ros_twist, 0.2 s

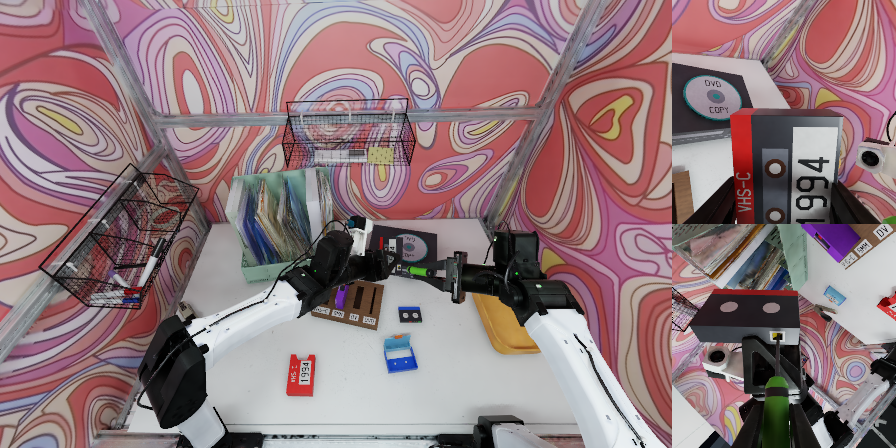R 281 -160 315, 40 85 -34, -76 10 -64, 15. L 351 -98 275, 51 -79 -32, -54 -59 60, 59. Camera -89 3 843, 70 3 -71, 1 -100 -3

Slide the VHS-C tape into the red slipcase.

right_twist: {linear: {x: 0.011, y: 0.006, z: -0.001}, angular: {x: 0.00, y: 0.00, z: 0.00}}
right_gripper: {position: 0.000}
left_twist: {linear: {x: 0.002, y: -0.003, z: -0.005}, angular: {x: 0.00, y: 0.00, z: 0.00}}
left_gripper: {position: 0.018}
